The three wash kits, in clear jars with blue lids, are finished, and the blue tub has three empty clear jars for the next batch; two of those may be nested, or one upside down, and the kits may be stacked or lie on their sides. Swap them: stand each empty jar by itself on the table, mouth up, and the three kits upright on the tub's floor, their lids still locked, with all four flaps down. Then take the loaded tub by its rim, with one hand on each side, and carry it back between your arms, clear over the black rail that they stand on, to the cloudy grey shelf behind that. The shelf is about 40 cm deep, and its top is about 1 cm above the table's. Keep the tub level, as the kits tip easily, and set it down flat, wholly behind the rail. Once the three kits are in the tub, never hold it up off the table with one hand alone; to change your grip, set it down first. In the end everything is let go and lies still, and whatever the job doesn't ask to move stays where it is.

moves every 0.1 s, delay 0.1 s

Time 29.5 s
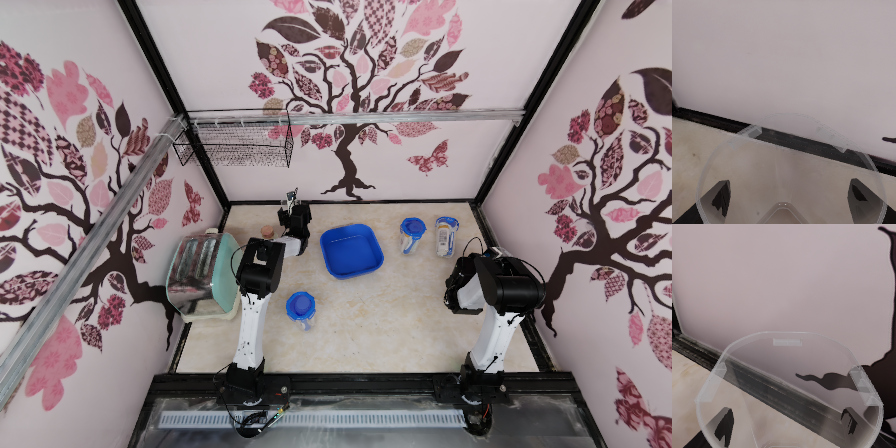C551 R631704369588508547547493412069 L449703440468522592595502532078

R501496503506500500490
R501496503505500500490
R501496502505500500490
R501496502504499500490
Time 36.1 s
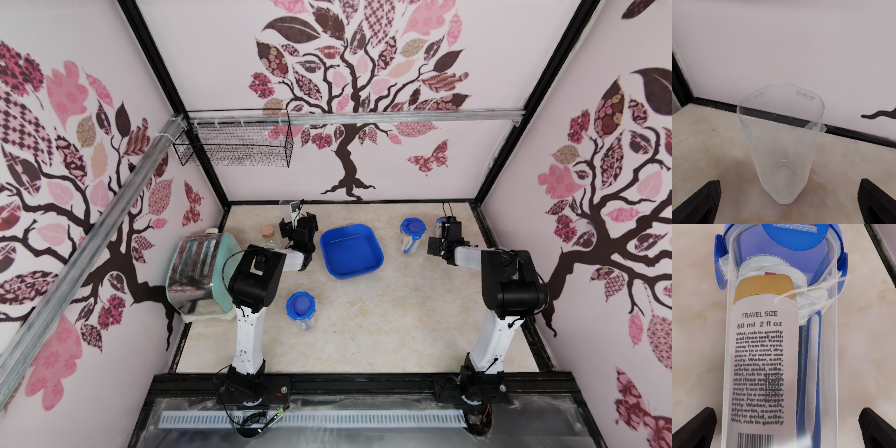C551 R602722400530572562595484473091 L455699422468522592595503532091

R502502510
R501499507
R501498505
R500498504
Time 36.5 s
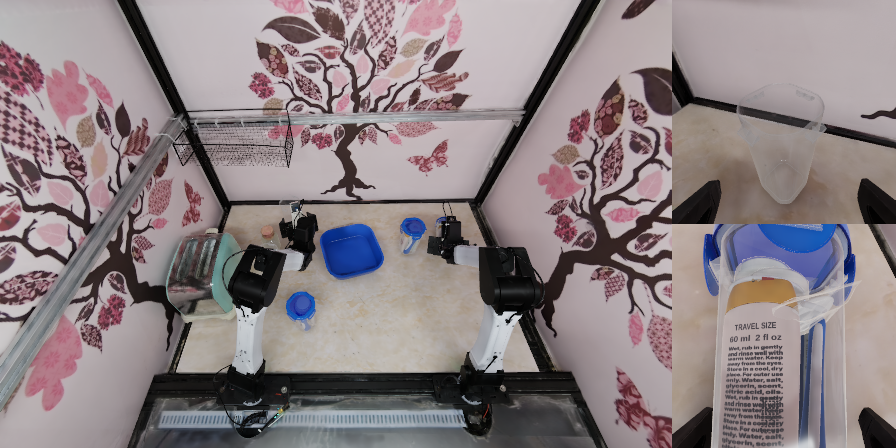C551 R602723402530572563595484472091 L455699422468522592595503532091

R500498504
R500498504
R500498504
R500499503
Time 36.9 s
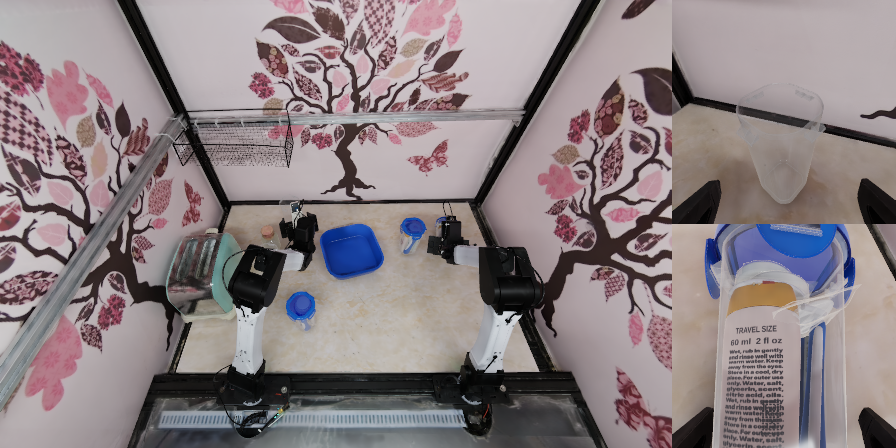C551 R602723403530571564595485472091 L455699422468522592595503532091

hold
hold
hold
hold
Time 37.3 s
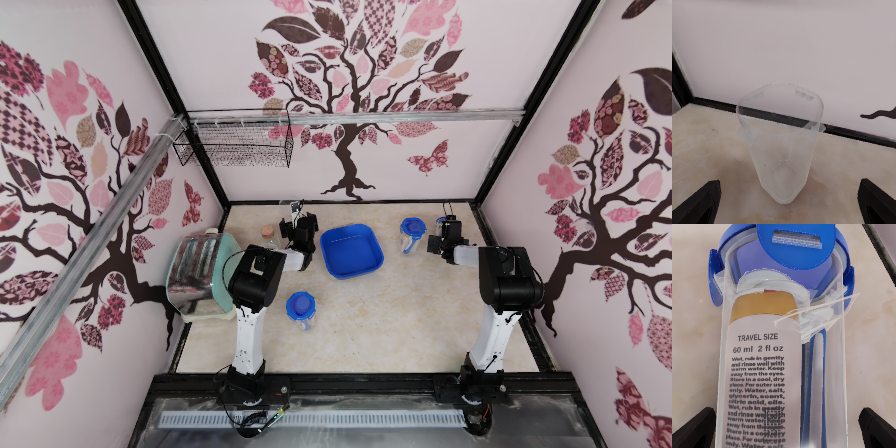C551 R602723404530570565595485472091 L455699422468522592595503532091

hold
hold
R500501499499500500460
R500501499499500500460
R500501499499500500460
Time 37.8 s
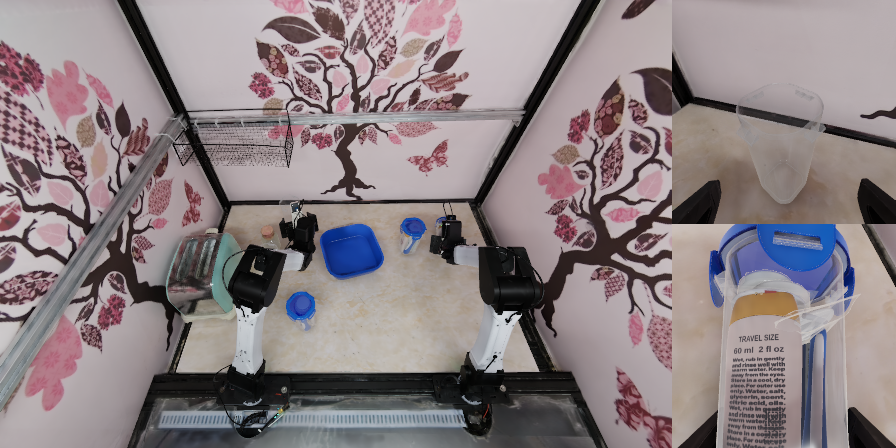C551 R602723404530570565595485473070 L455699422468522592595503532091

R501500499499500500460
R501501499499500500460
R501501499499500500460
R500498494496500500490 L505496496500502498500
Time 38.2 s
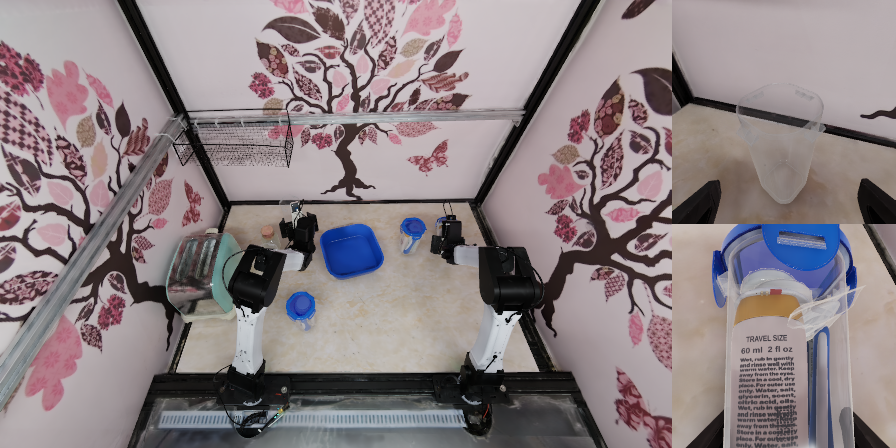C551 R602723404529570565595485473067 L455699422468522592595503532091

R500496490493500500490 L510492491500503496500
R498480490494498500490 L521481478501508493500
R497466490495496500490 L530469466502511491500
R490444488501489501490 L535455456504515488500
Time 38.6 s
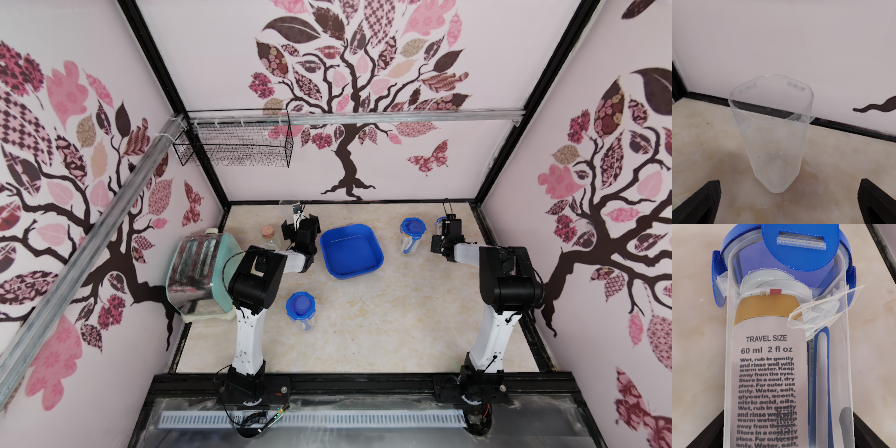C551 R602722403529573562595484474067 L459700419472524593596500529091

R483423491510483502490 L538447453506516486500
R473404486520475503490 L534452448505518485500
R465396479527470504490 L531460445503519485500
R456403467529468504490 L528467442500521485500
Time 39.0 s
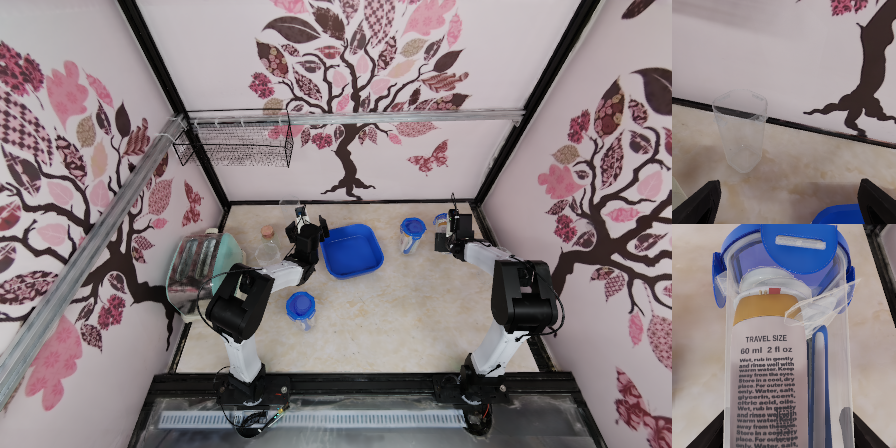C551 R598706396517573567599487489067 L470684404490521597598486513091

R449411462529467504490 L526469440499522485500
R442421460529468504490 L525471437499524484500
R436425460530469504490 L524474434498525484500
R428431461531471504490 L523478432496527484500
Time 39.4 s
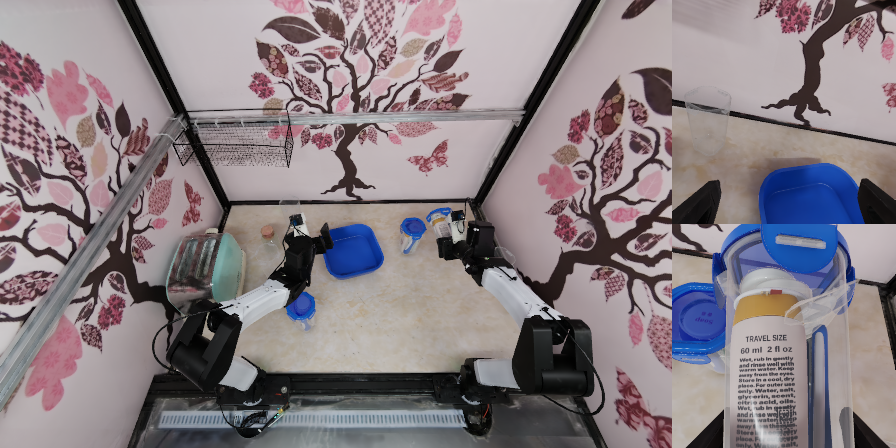C551 R586686382494558581599491514067 L478671385514518597595470492091

R424434462532473505490 L523480430495529484500
R422435464533474506490 L524480430495531482500
R423434465533476508490 L526480429495533482500
R422431465534476510490 L531476433495534481500
